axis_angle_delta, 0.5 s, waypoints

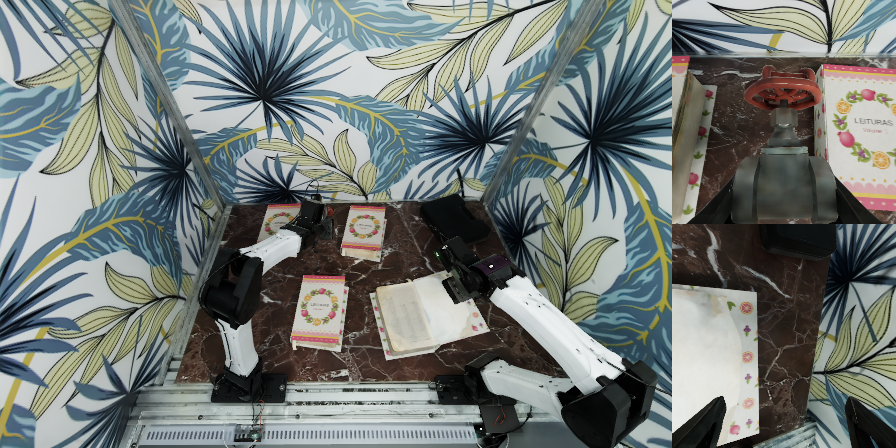R 227 -312 194, 43 -47 -77, 17 -79 58, 90. L 481 116 128, 71 -19 -67, -13 -98 14, 58. Camera -140 45 879, 64 3 -77, 1 -100 -3

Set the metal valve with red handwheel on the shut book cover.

right position: 0.0 0.0 0.0
left position: 1.8 6.7 3.3; rotation: -0.28 -0.56 0.78 9.5; gripper: 1.8
